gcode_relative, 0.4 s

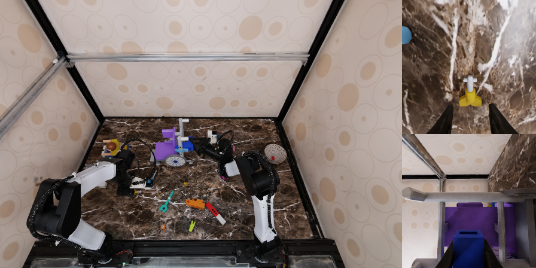R 449 -20 151, 50 86 0, 0 0 -100, 30. L 250 262 29, 2 -1 -100, -100 -4 -2, 43. Camera -109 -58 888, 64 -1 -77, 0 -100 1

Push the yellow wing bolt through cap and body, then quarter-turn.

T1 G91 G1 X0.0 Y0.0 Z0.0 A0.0 B0.0 C0.0 S24.0
T2 G91 G1 X-0.4 Y-0.1 Z-5.2 A0.0 B0.0 C0.0 S43.7
